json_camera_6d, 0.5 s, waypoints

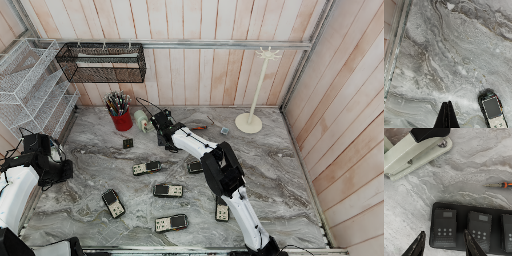R -101 47 1013, -9 7 99, 99 -9 9, 50. L -461 174 802, -11 32 94, 95 -23 19, 0. Camera 870, 0 -64 -77
{"right": {"position": [-0.101, 0.047, 1.013], "rotation": [-0.100, -0.993, 0.064, 0.991, -0.094, 0.092], "gripper": 0.050}, "left": {"position": [-0.461, 0.174, 0.802], "rotation": [-0.280, -0.918, 0.282, 0.954, -0.232, 0.191], "gripper": 0.000}}

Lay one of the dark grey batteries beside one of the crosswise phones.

{"right": {"position": [-0.103, 0.059, 1.034], "rotation": [-0.107, -0.991, 0.079, 0.992, -0.101, 0.081], "gripper": 0.049}, "left": {"position": [-0.461, 0.174, 0.802], "rotation": [-0.280, -0.918, 0.282, 0.954, -0.232, 0.191], "gripper": 0.000}}
